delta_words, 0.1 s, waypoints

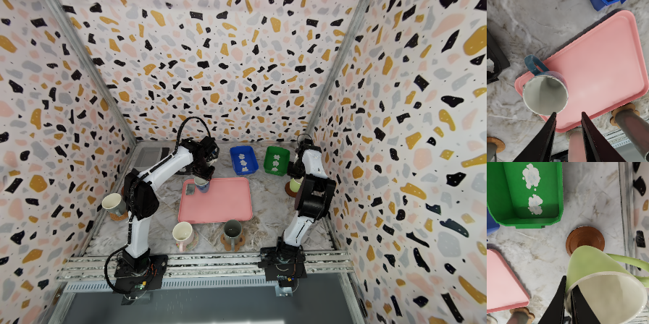R 304 761 548, -2 99 16, 96 6 -26, 7. L -145 737 509, 10 99 11, 90 -4 -44, 34. Camera 891, 4 76 64, 100 -5 0

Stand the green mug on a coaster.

R right 2 down 10 away 10 ccw 1 close 7 L right 1 up 2 away 4 tipaway 1 tipright 1 close 1
